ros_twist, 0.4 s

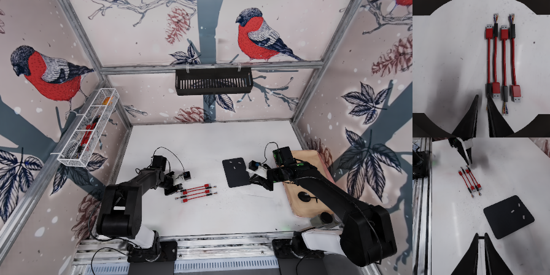R 253 -136 142, 17 68 -72, 97 -26 -2, 12. L 279 210 38, 17 -48 -86, -97 -21 -8, 15. Camera -101 73 891, 64 0 -77, -2 -100 -1

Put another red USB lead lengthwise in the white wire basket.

right_twist: {linear: {x: 0.000, y: 0.000, z: 0.000}, angular: {x: 0.00, y: 0.00, z: 0.00}}
right_gripper: {position: 0.000}
left_twist: {linear: {x: -0.015, y: -0.004, z: -0.028}, angular: {x: 0.05, y: -0.02, z: 0.07}}
left_gripper: {position: 0.015}
